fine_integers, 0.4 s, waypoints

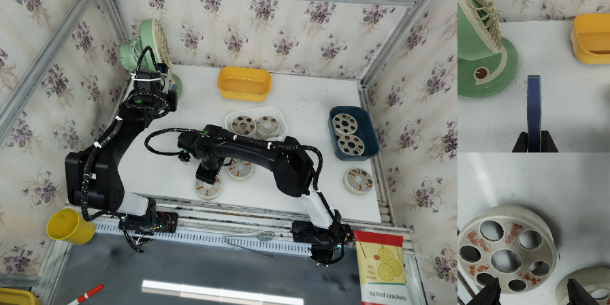R 171 95 65, 2 3 -100, 96 -29 1, 56. L 406 260 207, 78 -9 -63, -11 -99 0, 10. Camera -196 8 894, 49 3 -87, 7 -100 0
17137,9491,6489,-25093,-18638,-540,5611,40605,25964,20718,27843,-1455,13372,992

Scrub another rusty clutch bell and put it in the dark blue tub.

17388,9718,6064,-24972,-18666,-845,5640,40586,25966,20720,27841,-1470,13359,0
